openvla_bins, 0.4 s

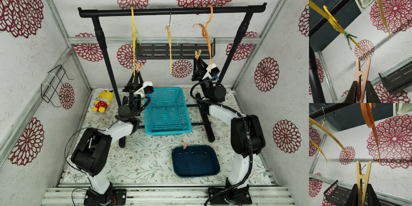R 204 -206 734, -40 -90 -16, 89 -42 16, 15. L -82 -134 703, 7 -100 -5, 76 2 65, 14. Camera 895, 0 -64 -77

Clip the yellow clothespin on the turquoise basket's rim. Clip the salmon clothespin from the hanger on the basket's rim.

136 168 161 119 206 103 23 100 170 166 108 65 170 23
